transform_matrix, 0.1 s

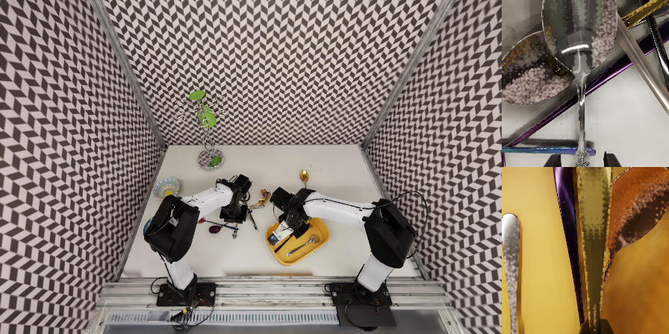R 211 -80 51, 1 0 -100, 80 61 1, 5. L 262 140 41, 1 -5 -100, -14 -99 4, 26. Camera -120 73 871, 63 0 -78, 0 -100 -1
right matrix: -0.605 0.796 0.008 0.211 0.796 0.605 0.001 -0.080 -0.004 0.006 -1.000 0.051; gripper: 0.005
left matrix: 0.990 -0.144 0.008 0.262 -0.144 -0.989 -0.046 0.140 0.014 0.044 -0.999 0.041; gripper: 0.026

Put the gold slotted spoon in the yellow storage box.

right matrix: -0.605 0.796 0.010 0.216 0.796 0.605 0.003 -0.077 -0.003 0.010 -1.000 0.034; gripper: 0.000
left matrix: 0.990 -0.141 0.013 0.266 -0.141 -0.989 -0.043 0.136 0.019 0.041 -0.999 0.017
